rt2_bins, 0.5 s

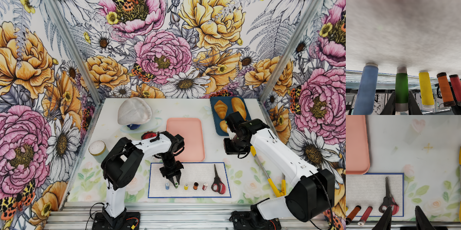R 260 -219 150, 17 0 -99, -1 -100 0, 33. L 149 43 53, -55 -25 -80, 40 -92 2, 18. Camera -131 53 886, 65 0 -76, 0 -100 -1

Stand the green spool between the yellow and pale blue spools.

0 128 128 128 128 128 128 163 128 128 128 128 128 128 215
